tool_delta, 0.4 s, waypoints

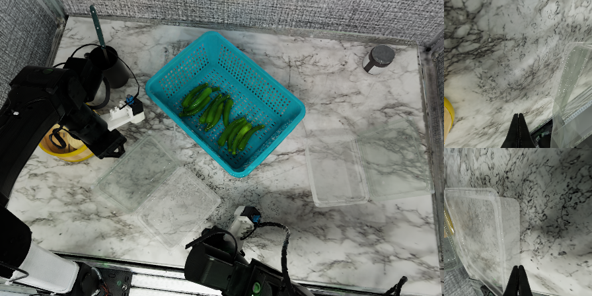R -38 693 -1, -40 80 44, 59 59 -55, 0. L -247 653 182, 23 95 -22, 71 -32 -63, 0. Camera 756, 0 96 29, 100 0 0

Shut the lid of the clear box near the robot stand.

R496488501504502501500 L496509491499502502500
